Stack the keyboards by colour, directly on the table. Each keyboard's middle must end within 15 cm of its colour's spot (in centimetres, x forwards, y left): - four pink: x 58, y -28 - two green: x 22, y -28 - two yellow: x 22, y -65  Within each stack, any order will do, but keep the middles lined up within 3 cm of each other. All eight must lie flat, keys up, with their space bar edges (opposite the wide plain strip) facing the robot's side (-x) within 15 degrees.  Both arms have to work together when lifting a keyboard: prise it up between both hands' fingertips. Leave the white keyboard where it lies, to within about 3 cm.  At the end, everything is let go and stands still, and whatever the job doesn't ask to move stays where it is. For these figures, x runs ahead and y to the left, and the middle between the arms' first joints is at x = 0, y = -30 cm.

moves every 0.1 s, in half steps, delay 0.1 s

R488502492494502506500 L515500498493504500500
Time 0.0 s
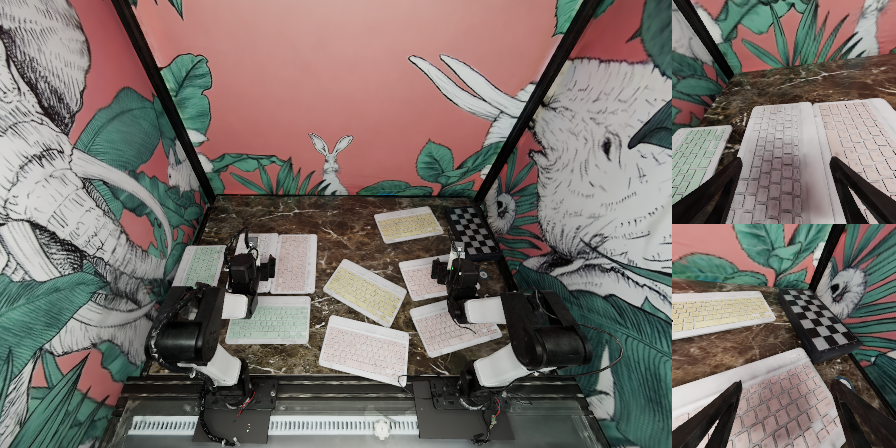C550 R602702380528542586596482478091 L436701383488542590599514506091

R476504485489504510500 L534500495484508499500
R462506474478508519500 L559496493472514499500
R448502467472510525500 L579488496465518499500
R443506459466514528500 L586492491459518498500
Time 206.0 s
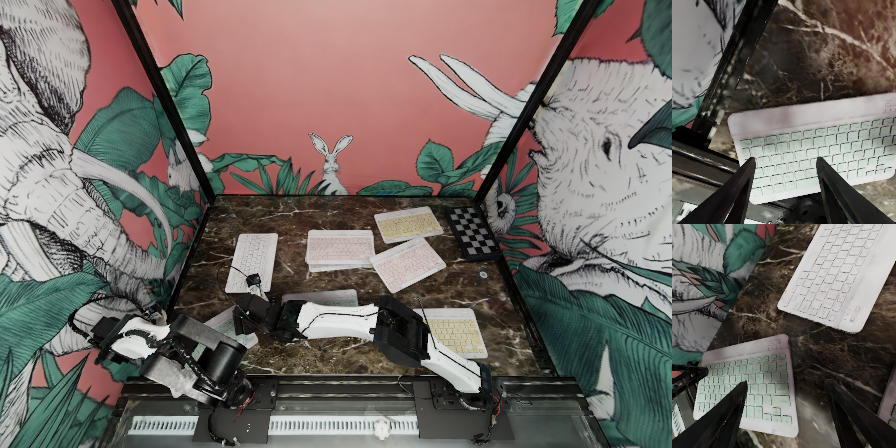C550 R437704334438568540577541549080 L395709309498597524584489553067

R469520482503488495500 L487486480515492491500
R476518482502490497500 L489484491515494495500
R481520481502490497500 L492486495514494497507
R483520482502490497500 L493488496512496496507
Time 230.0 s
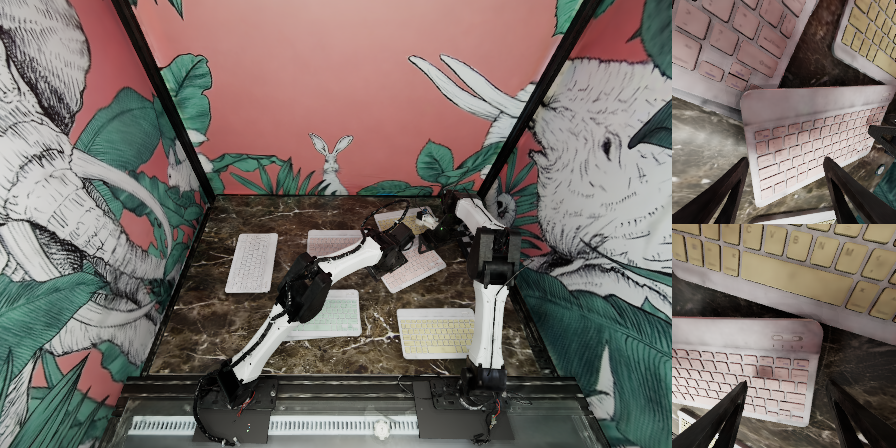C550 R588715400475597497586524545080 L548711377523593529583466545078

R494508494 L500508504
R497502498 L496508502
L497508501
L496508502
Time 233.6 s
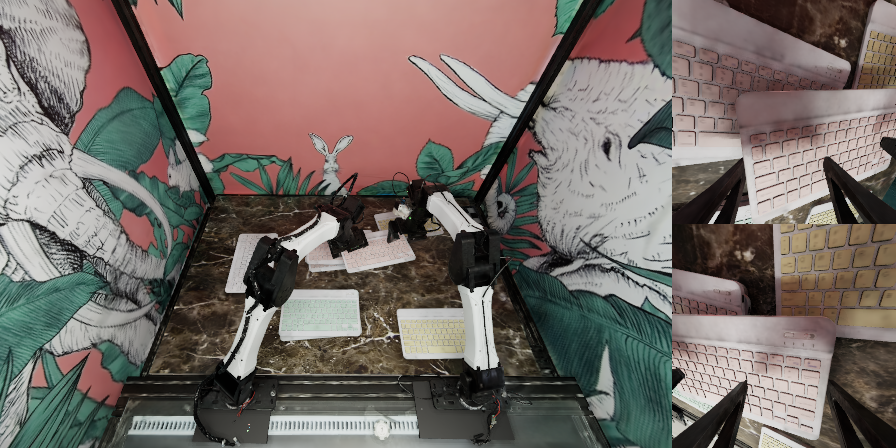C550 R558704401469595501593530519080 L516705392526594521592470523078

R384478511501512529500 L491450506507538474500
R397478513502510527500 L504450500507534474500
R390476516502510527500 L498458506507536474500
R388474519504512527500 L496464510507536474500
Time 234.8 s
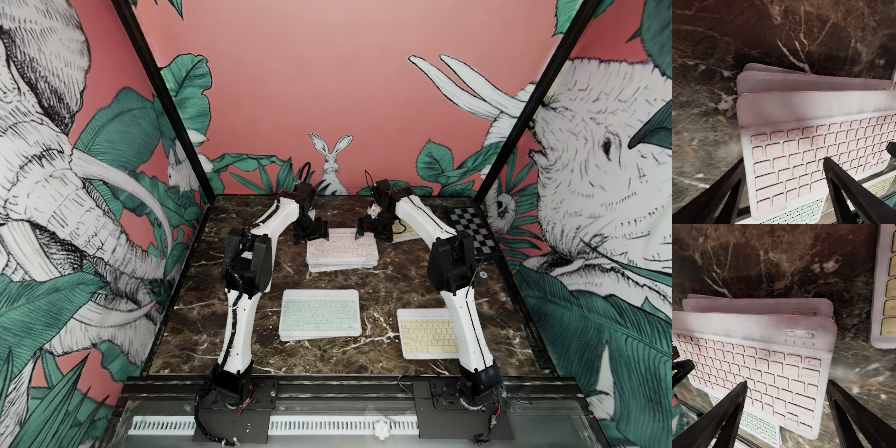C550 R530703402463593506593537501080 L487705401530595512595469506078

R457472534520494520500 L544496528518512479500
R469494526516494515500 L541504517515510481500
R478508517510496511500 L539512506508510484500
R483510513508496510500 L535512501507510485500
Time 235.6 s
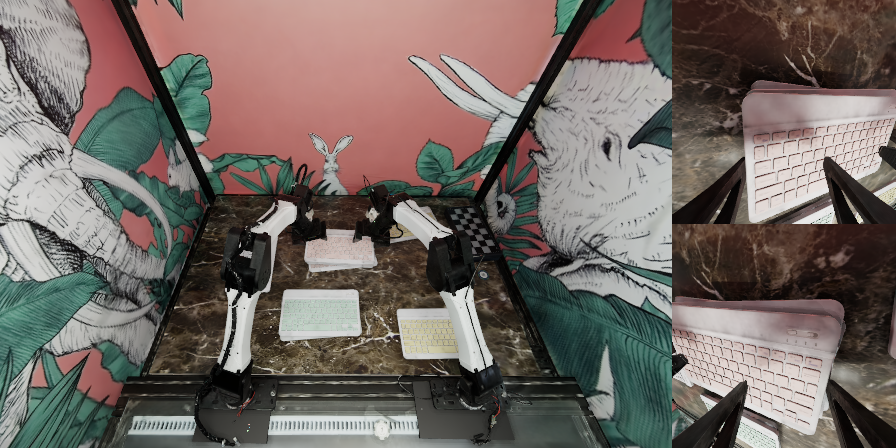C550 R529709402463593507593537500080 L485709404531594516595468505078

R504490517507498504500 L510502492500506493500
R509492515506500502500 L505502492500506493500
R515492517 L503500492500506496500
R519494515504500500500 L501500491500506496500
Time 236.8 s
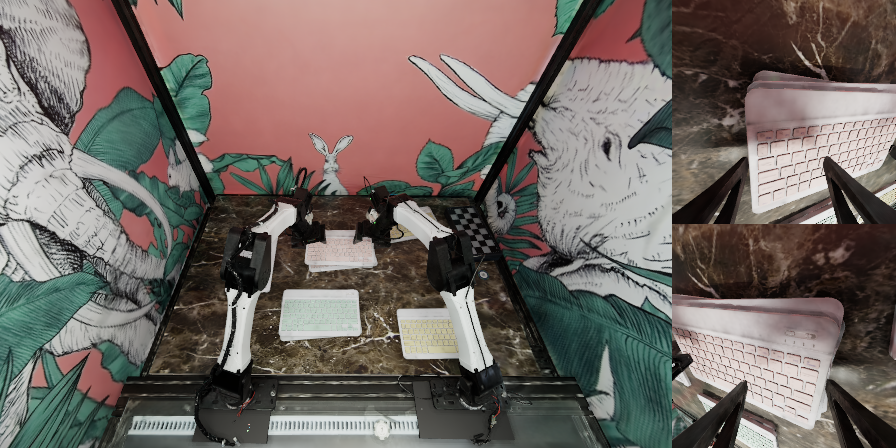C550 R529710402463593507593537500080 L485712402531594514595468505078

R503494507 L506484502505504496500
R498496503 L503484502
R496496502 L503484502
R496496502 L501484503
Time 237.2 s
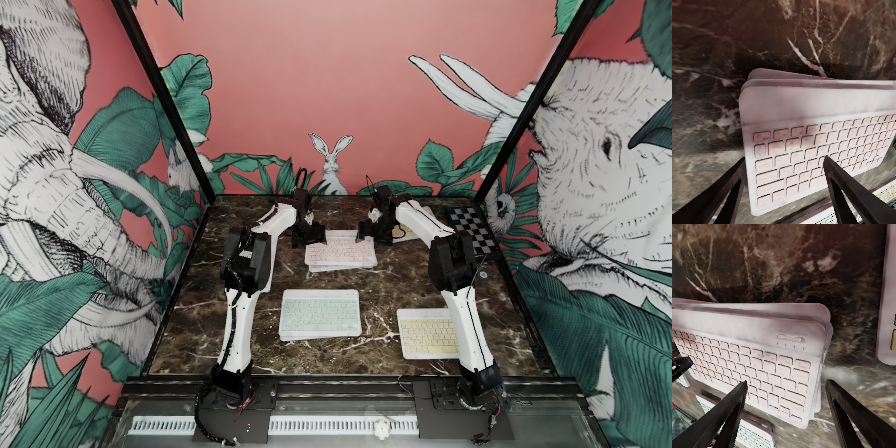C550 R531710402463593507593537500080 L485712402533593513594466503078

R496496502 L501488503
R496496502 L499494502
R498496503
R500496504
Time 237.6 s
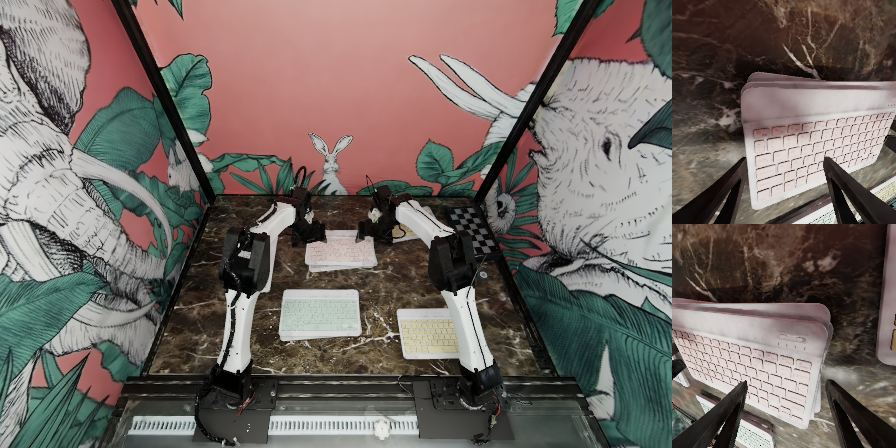C550 R531710403463593507593537501080 L485710402533593515594466502078

R500496504
R501496503
R499498502
hold
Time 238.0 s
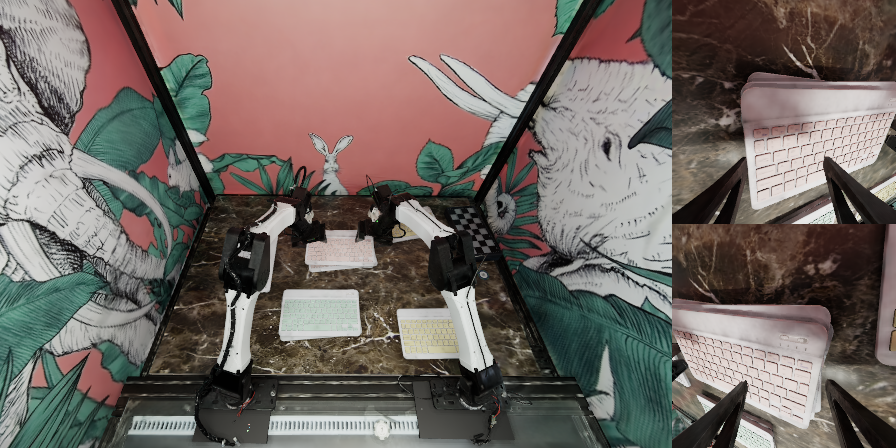C550 R531709403463592508593537501080 L485710402533593515594466502078

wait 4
R509490496 L490490496
R520480494 L483480494497500501500
R521474492498500499500 L481472493
R520466491 L483466494
R533458507505498496495 L493470496
R544450524516498494495 L500474500
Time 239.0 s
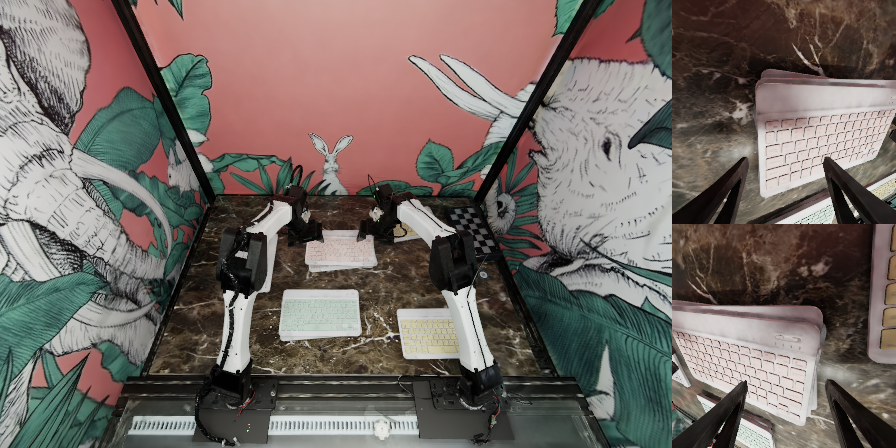C550 R532709403463593507593537500079 L482708401533594514594467503078

R561454541525496490493 L503480499
R574458552532496487500 L503484502
R572464555534494488500 L503484502
R571472557535492487500 L504484505
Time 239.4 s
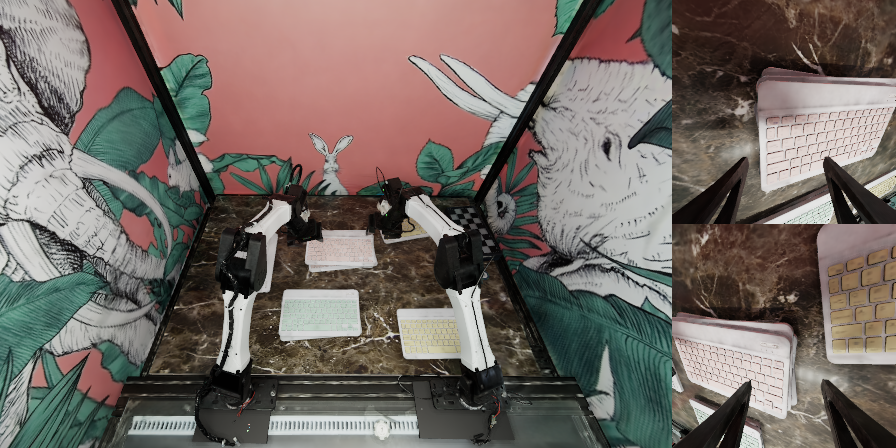C550 R541704409467593516594533503071 L482707401532594513594467503078

R569480559537492486500 L502486504
R564484555536492485500 L502490504
R567486559537492486493
R568482567542492486493
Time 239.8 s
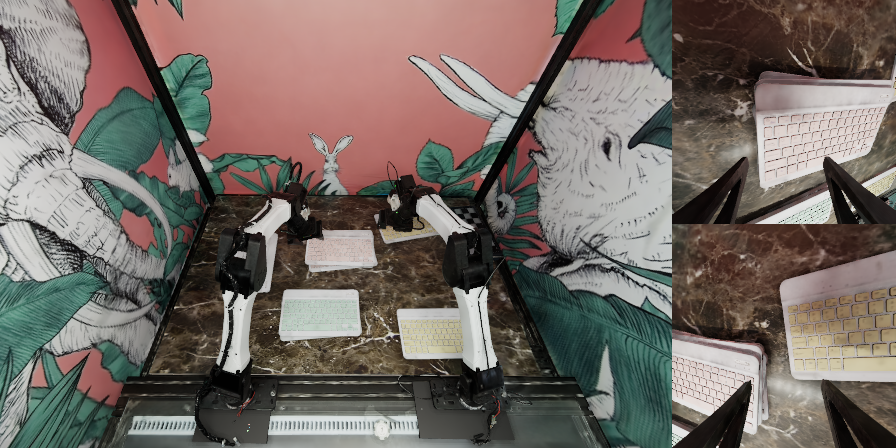C550 R551704417472592529596526509070 L482705402533593514594466503078

R565480565539492487500
R567482566542492486500
R566484571543492485500
R562490566542492486500
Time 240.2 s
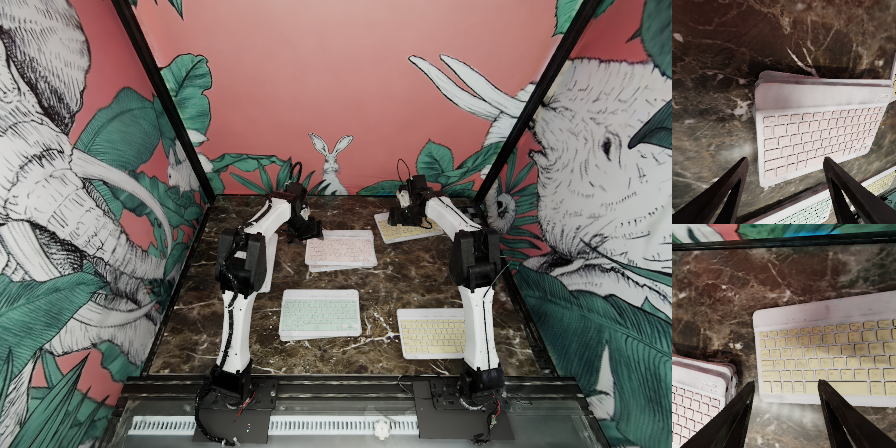C550 R562705426477588542597518514065 L482705401533593514594466503078

R559490564539492487492
R552492559536492488492
R543494551533492490500
R534500543527494491500
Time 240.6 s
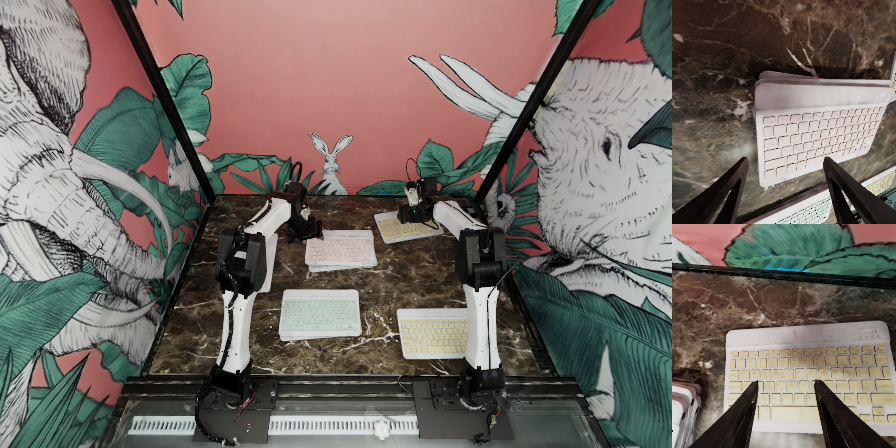C550 R571706434481581555598510519057 L482705401533593514594466503078

R524506529519494493500
R518514523516496494500
R517522518513496494500
R517530514508498495500
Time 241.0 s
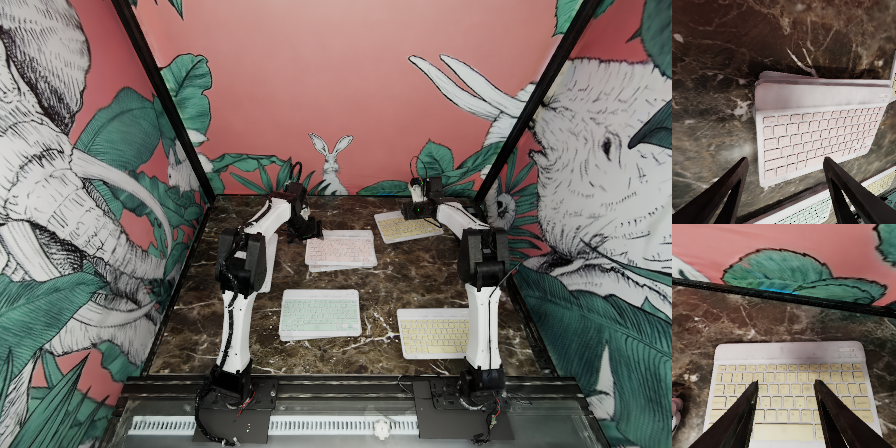C550 R575704439482576563598506521057 L482705401533593514594466503078

R517530514508498495500
R519532515508498495500
R519540512505498496500
R516546508502498497500
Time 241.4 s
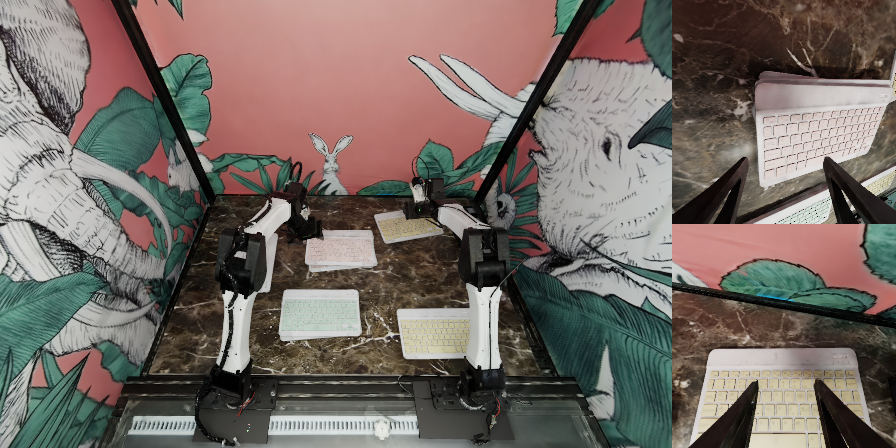C550 R577704441483573567597503522057 L482705401533593514594466503078

R512544503
R509540501
R506536499
R506536499
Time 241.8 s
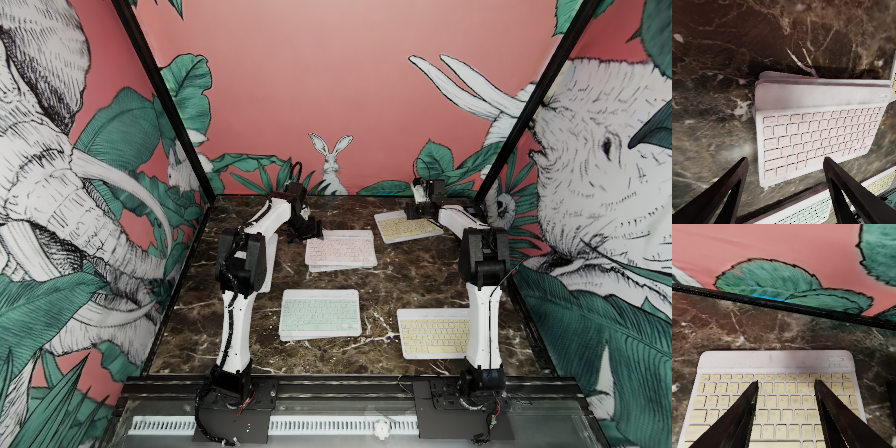C550 R578705442483572568597502522057 L482705401533593514594466503078

R506536499
R506536499
R505534496
R505522496
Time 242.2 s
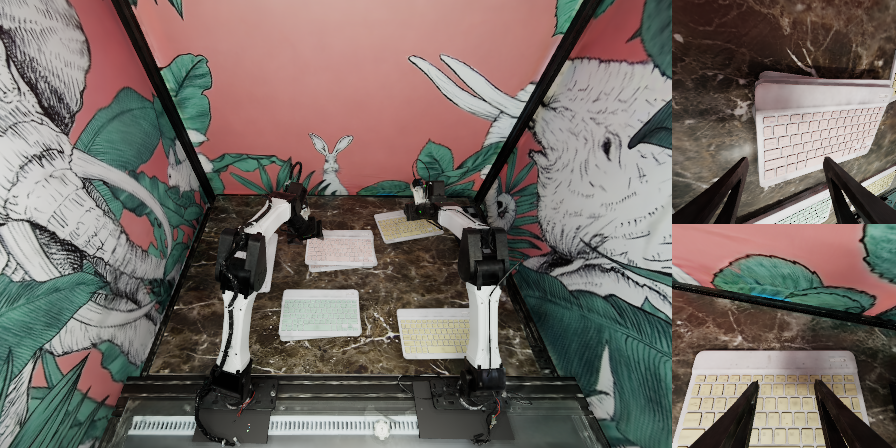C550 R578707442483572567597501523057 L482705401533593514594466503078

R501506498
R499494502
R498492503
R497494501
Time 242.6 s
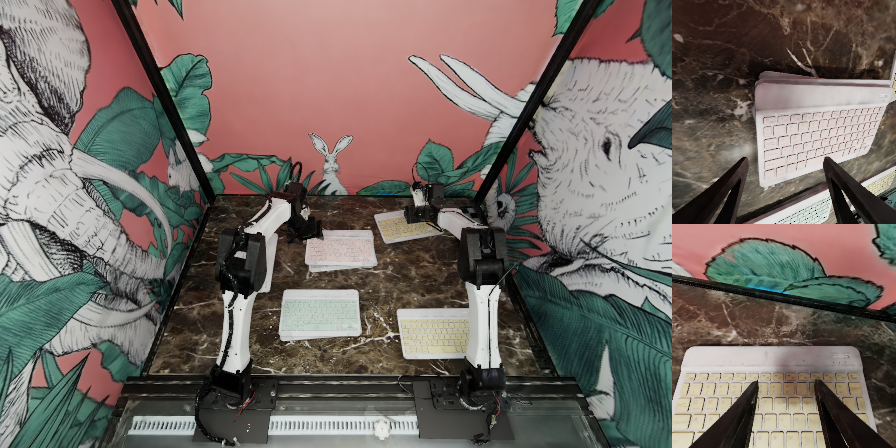C550 R579710442484573567597501523057 L482705401533593514594466503078

R498496499
R498496499
R498496499
R498496499
R498496499
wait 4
R498500503 L501500498
R496502510 L501498498
R496502514 L500498500
R494504520 L498496499
R495506523500502500500 L499494497
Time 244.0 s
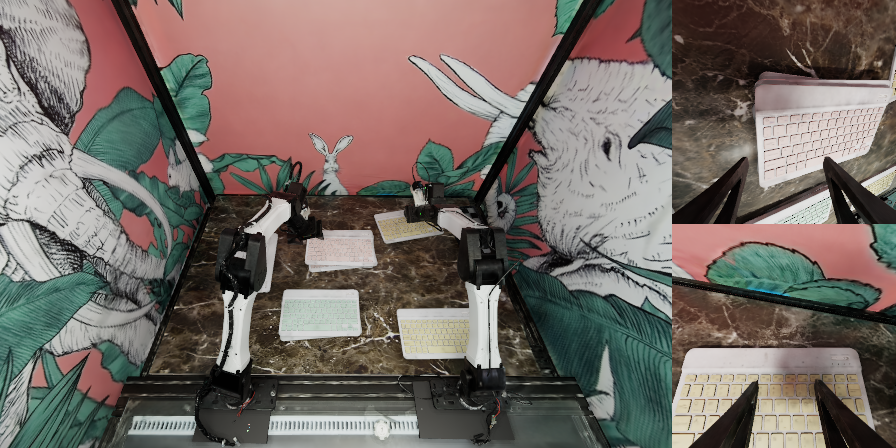C550 R579709443484572567597501523057 L483705402533593514594466503078

R496512521 L499496497
R497516519 L499494497
R499516521497502501500 L499494497
R498516518 L499494494
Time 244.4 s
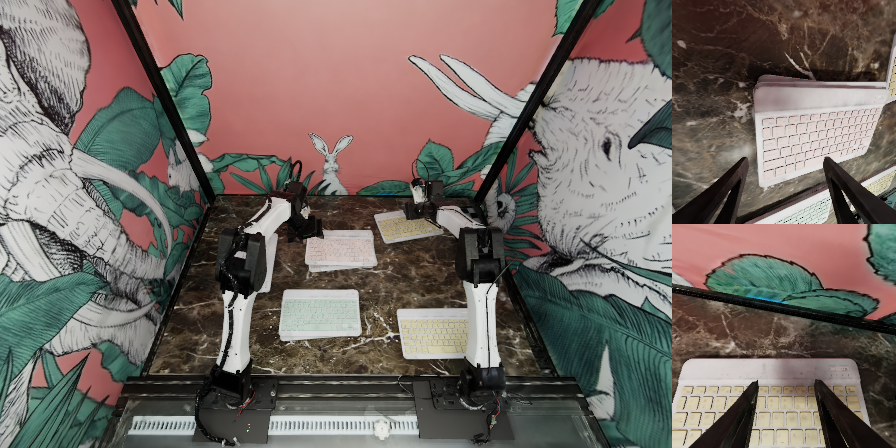C550 R579709446484571568597501523057 L483704402534593515594466502078

R498516518497504501500 L498498492
R497516519 L498496492
R497514519499504502500 L498496492
R497514519 L498494492
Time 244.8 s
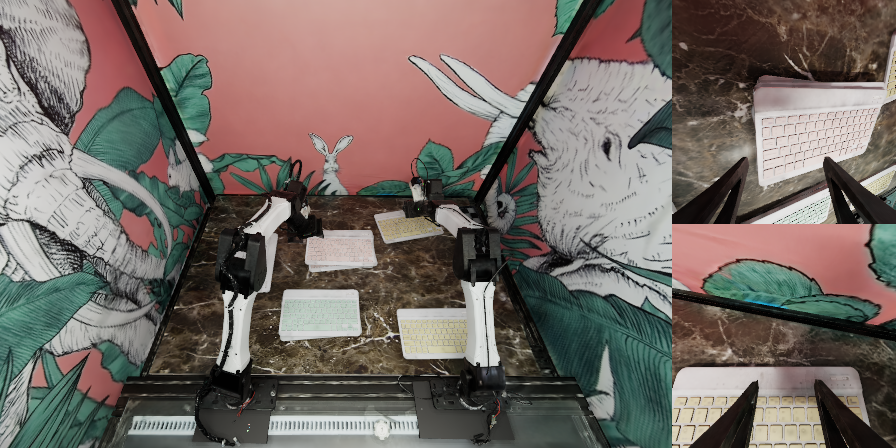C550 R579709449484570569597501523057 L483703402534593515594466502078

R495516518 L498494492
R496514521499504502500 L498494492
R495516518 L499492494
R495516516 L499492494
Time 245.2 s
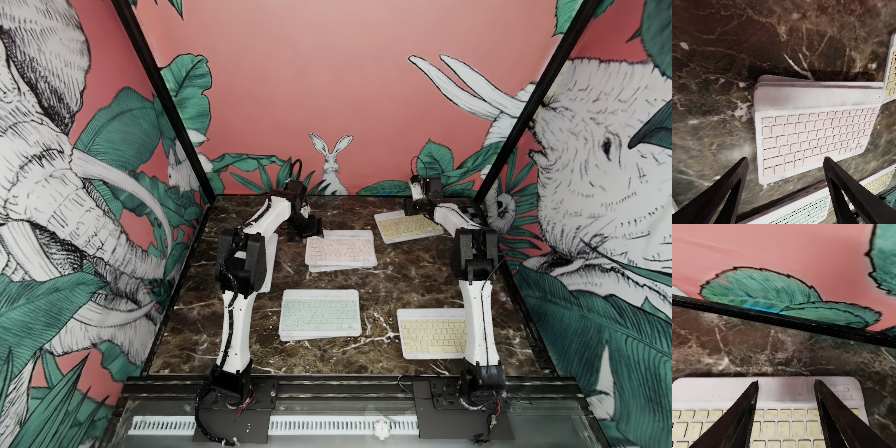C550 R579709452483569570597501522057 L483703402533593515594466502078

R494516517497504501500 L499492494
R494516517 L498494492
R493516519 L498496492
R492518516497504501500 L498494492
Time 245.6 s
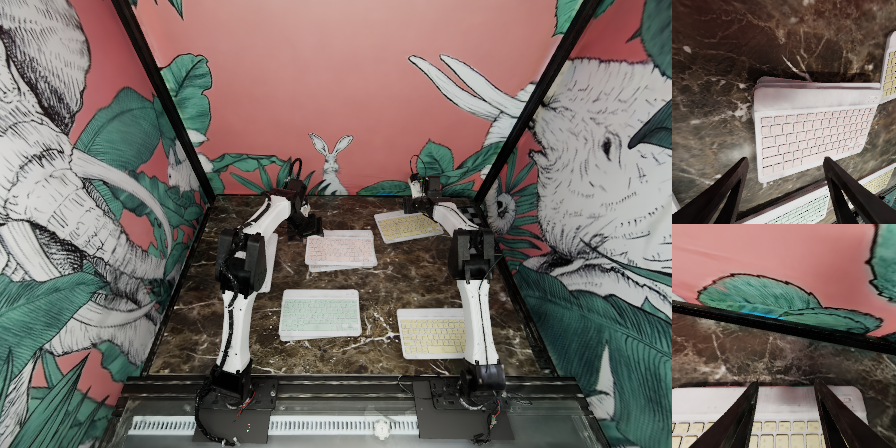C550 R578709455483569571598501522057 L483702403534593515594466502078

R490520515 L498494492
R490516520502504501500 L498494492
R489506529506502502500 L498494492
R489518521 L498492492
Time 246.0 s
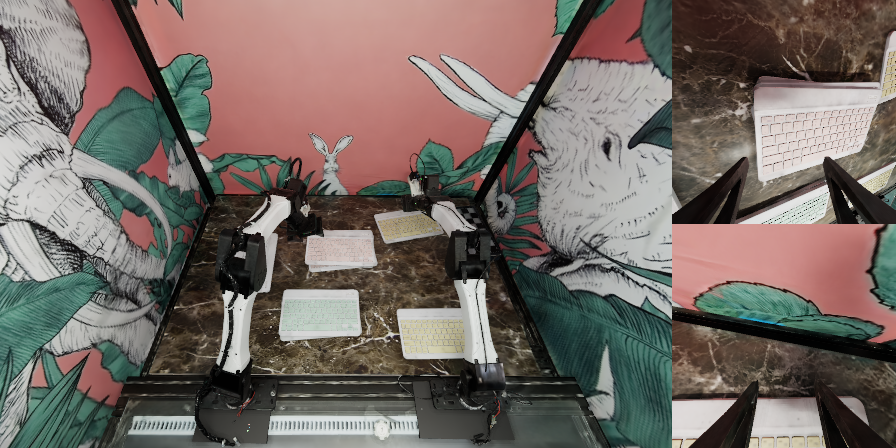C550 R578710458484568572598501521057 L483701402533593515594466502078

R490528515 L499490494
R491538506 L500492493
R491540504 L500492493
R493544500 L498494492
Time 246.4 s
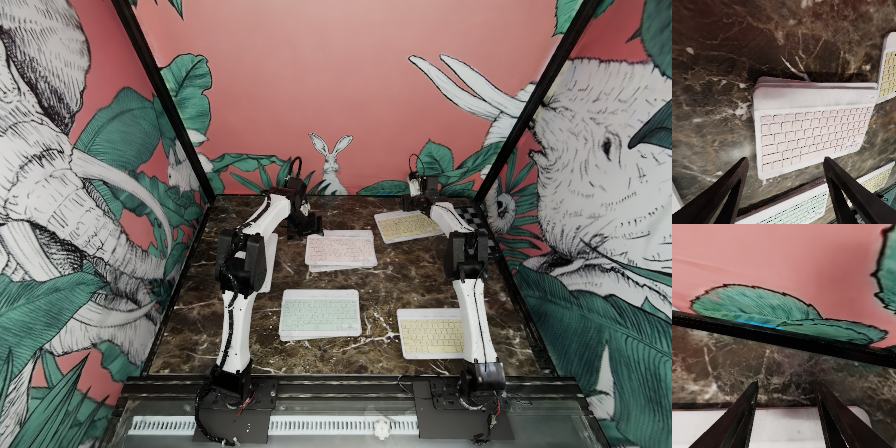C550 R578711460484566573598500521057 L483701403534593515594466502078

R491538499 L498494492
R491532499 L498494492
R492528497500502500500 L500494493
R493530496497502501500 L500494493
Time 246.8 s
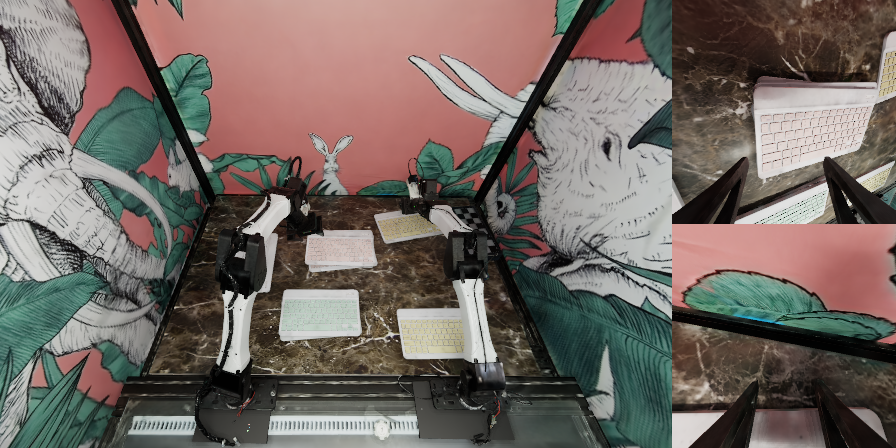C550 R578715459484567573598501521057 L483700402533593515594466502078

R494526494 L499494494
R493514500 L500494496
R493512500 L499496497
R492512497 L500496500
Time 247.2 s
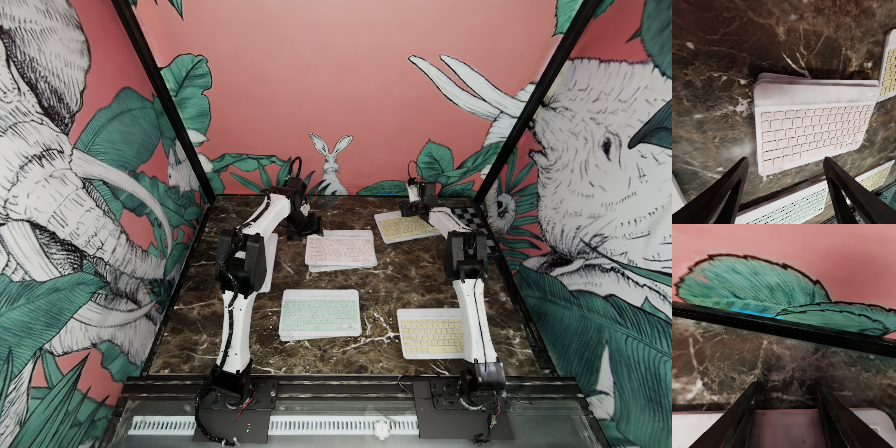C550 R578717459484567573598501521057 L482700402533593513594466503078

R492512497 L500494500
R493512496 L500494500
R493512496 L500494500
R493512496 L502494501
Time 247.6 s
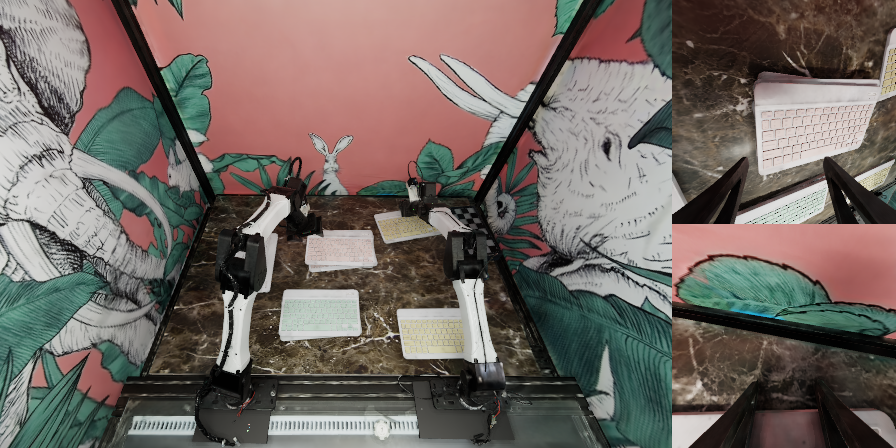C550 R578717459484566573598501521057 L482700401533593513594466503078

R493510496 L502496501
R496512495 L500496500
R498510496 L500496500
R500510496 L502496501
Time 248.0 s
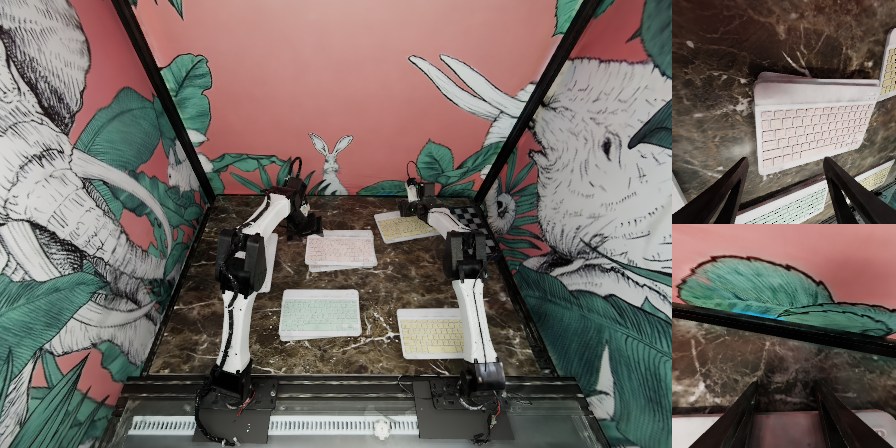C550 R577718459484566573598501521057 L482700401533593513594466503078

R502510497
R502510497
R502510497
R502510497
R502510497
R502510497
R502508497
R500508496
R502508497
R502508497
R503502492
R503498488
R505500477491500499500
R507500467488502497500
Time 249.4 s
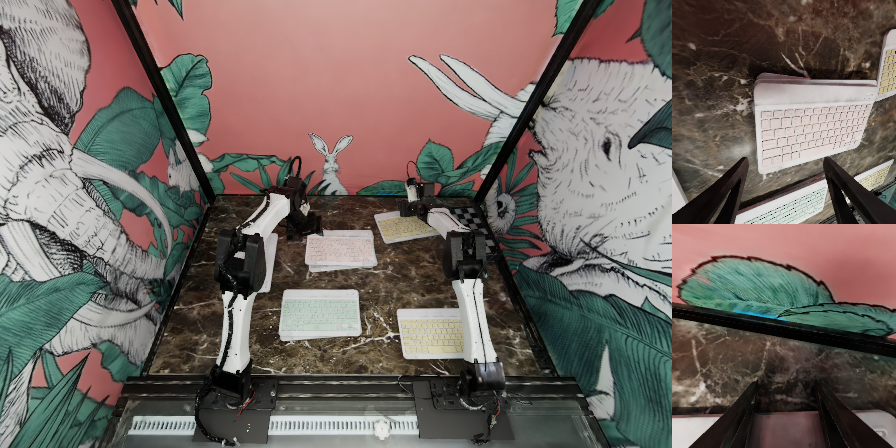C550 R577718459484566573598501521057 L482699401533593514594466503078

R508500453482502495500
R510502443476504497500
R511502438473504494500
R509502437473504494500
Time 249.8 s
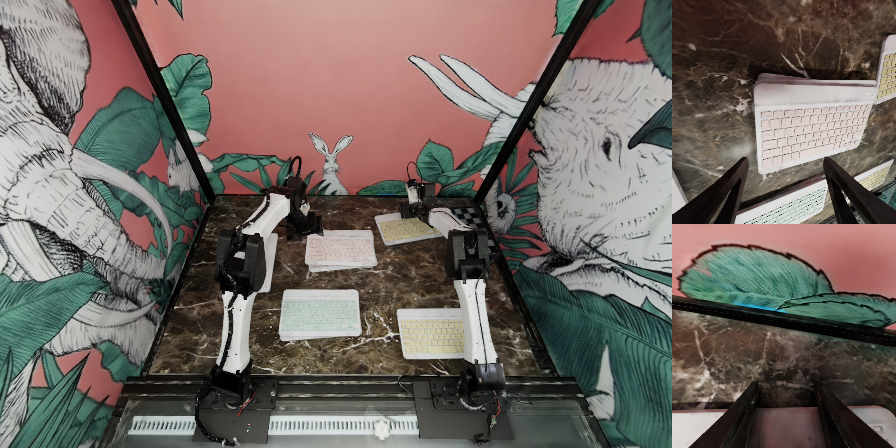C550 R578717455485569570598501520057 L482699402533593514594466503078

R509502437473504494500
R508502439475504494500
R505504439475504494500
R505504439477502495500
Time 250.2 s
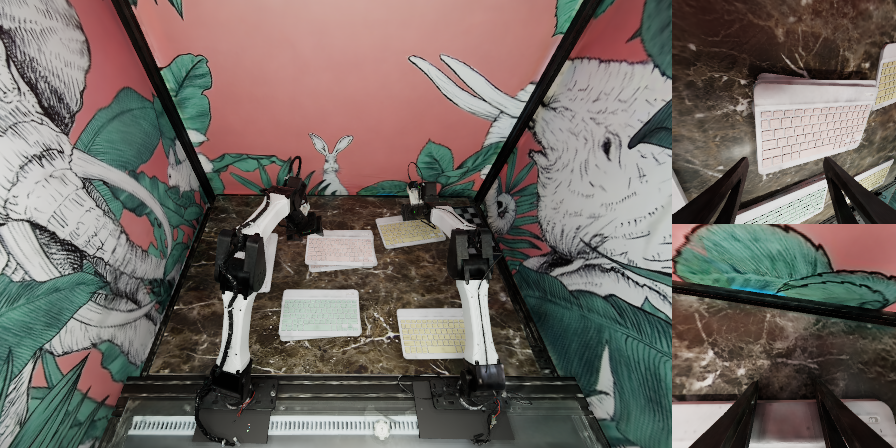C550 R579717449487575565598501518057 L482699402533593514594466503078

R504504438475502494500
R505504437475502494500
R505506437474502496500
R503504436476502497500
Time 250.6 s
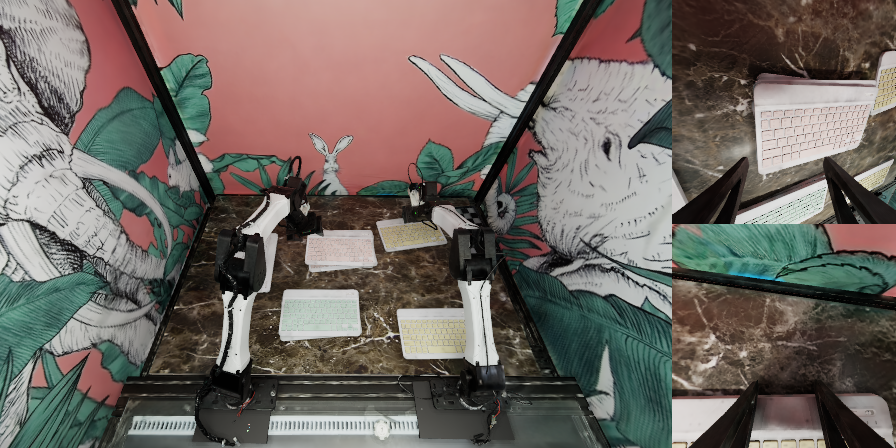C550 R579717445489579560599501517057 L482699402533593514594466503078

R503506436476502497500
R503506436477502495500
R503506436477502495500
R501508435477502495500
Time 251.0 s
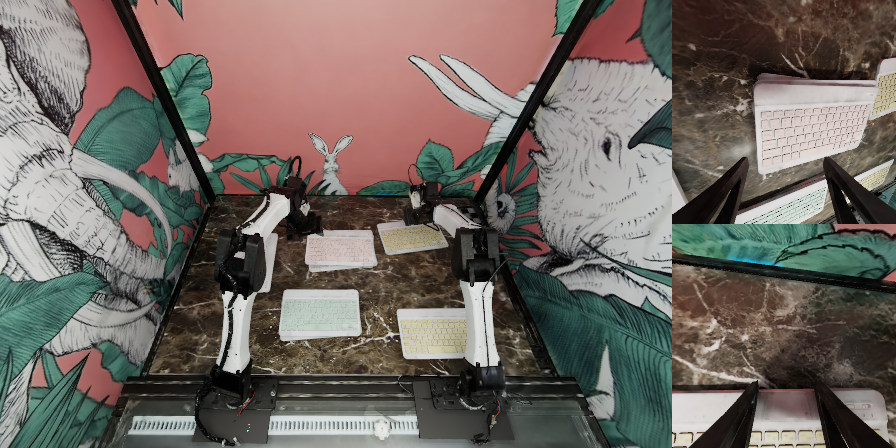C550 R580716440490583555599501516057 L482699402533593514594466503078

R503508433476502497500
R503508433476502497500
R503508433477502495500
R503508433477502495500
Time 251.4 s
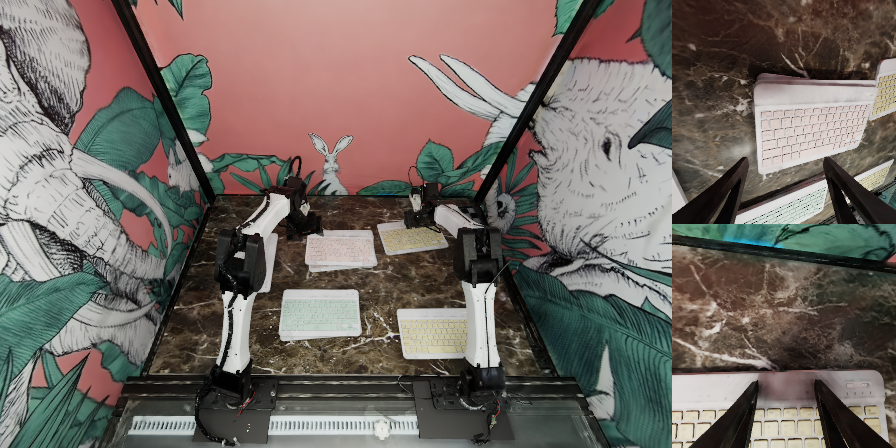C550 R580716435491586551599501515057 L482699402533593514594466503078

R502508430474502496500
R502508430474502496500
R501504432477502495500
R502504430476502497500
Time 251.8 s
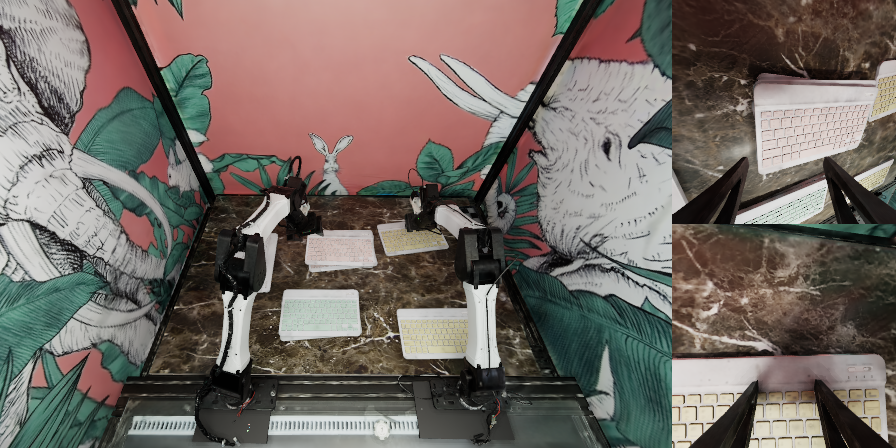C550 R580717430493589546599501514057 L482699402533593514594466503078

R501504427476502497500
R500504429478502498500
R501504427479502496500 L512502496502498501500
R501502427479502496500 L525500490
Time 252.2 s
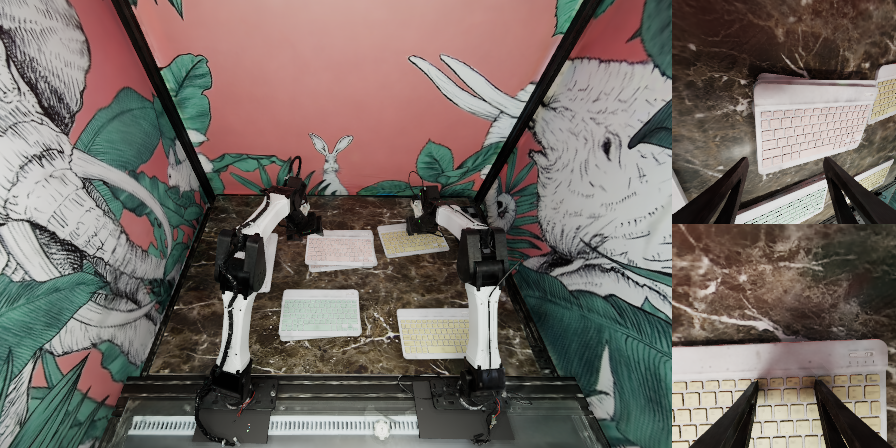C550 R581717424494591540599501513057 L482699402533593514594466503078

R500504429479502496500 L543502480502496504500
R500502429479502496500 L563500469504496505500
R500504429479502496500 L570494464506494506500
R500504426479502496500 L570480469511492505500
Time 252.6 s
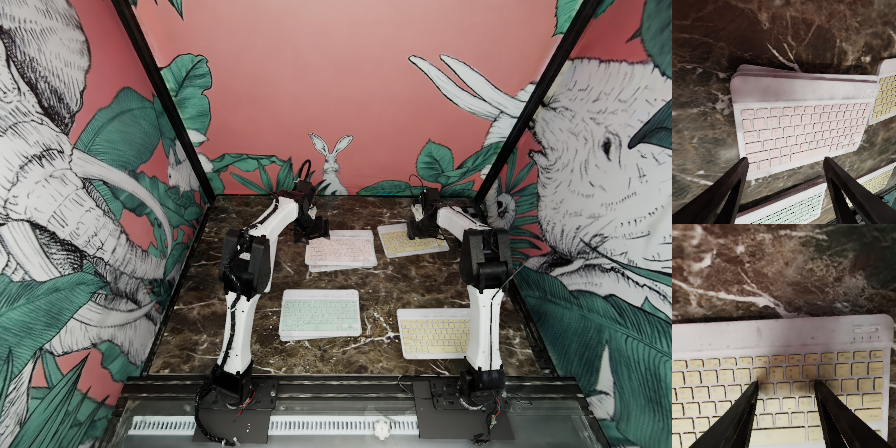C550 R581717418495593535599501511057 L490702399532594514595468502078

R501504425479502496500 L564472477514490504500
R501504425479502496500 L561470479514488504500
R500504426481502497500 L561474479512488503500
R500502426481502497500 L560480477511488505500
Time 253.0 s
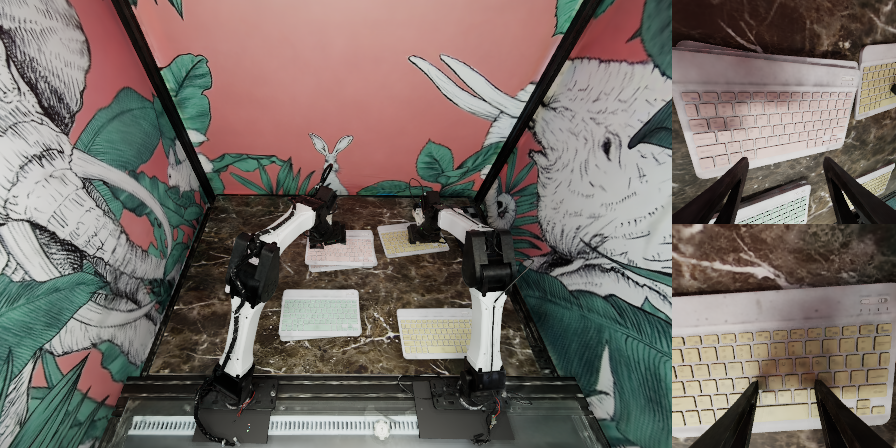C550 R581717411496595531600501510057 L503700394530594518595469501078

R501504425481502497500 L559484474511488505500
R501504425481502497500 L559484474511486505500
R501504425481502497500 L558484476511486505500
R499504423481502497500 L558486476511486505500
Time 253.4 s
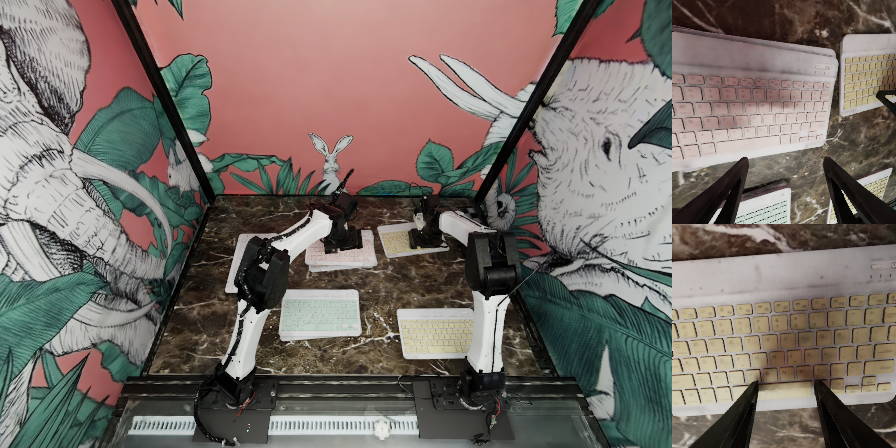C550 R581717405497596526600501509057 L515700389528594522596471502078

R499504438485500498500 L558488480511486505500
R499504450487500499500 L562488485513486506500
R497496482497498498500 L565494487513488506500
R496490502503498499500 L564510486509488508500
